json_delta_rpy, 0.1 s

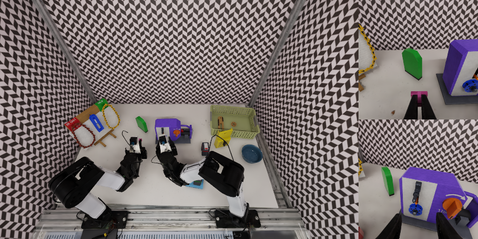R 344 38 142, 97 20 -13, 21 -97 10, 48. L 348 178 124, 99 1 -14, 0 -100 -2, 4. Camera -111 -40 878, 63 0 -78, -1 -100 0

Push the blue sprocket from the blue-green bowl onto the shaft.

{"right": {"position": {"x": 4.3, "y": -11.0, "z": 13.0}, "rotation": {"roll": -1.3, "pitch": 1.8, "yaw": 4.4}}, "left": {"position": {"x": 0.1, "y": -23.0, "z": -6.3}, "rotation": {"roll": 0.1, "pitch": 0.1, "yaw": -0.5}, "grip": 0.00}}
